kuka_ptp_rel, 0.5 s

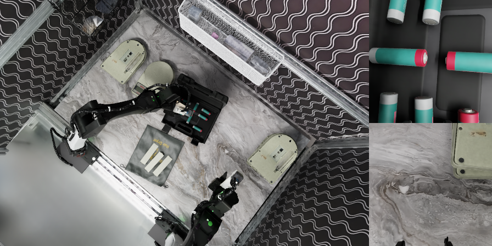R joints -3 68 46 -23 -2 -2, 344 -315 152, 71 0 -71, 1 -100 0, 30. L joints -25 127 89 -20 15 49, 469 43 23, 36 -43 -83, -93 -28 -26, 25. Camera 309 -103 1096, 10 8 -99, 64 -77 0

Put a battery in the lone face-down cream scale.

R: GRIP(28.9)
L: PTP_REL {A1 -0.03, A2 -0.15, A3 -0.18, A4 0.07, A5 -0.01, A6 -0.01}
L: GRIP(24.0)
